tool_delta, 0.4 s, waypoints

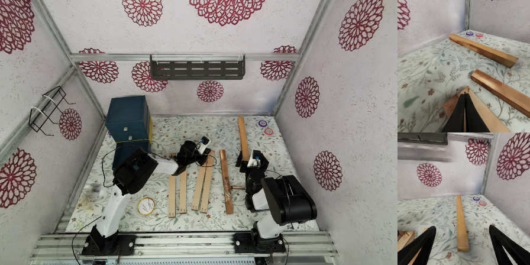R 254 729 464, 16 7 98, 99 -1 -16, 94. L 56 820 545, 71 40 58, 63 0 -77, 0. Camera 872, 0 77 64, 100 0 0

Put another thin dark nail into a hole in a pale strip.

R500500500 L498499507501500500499
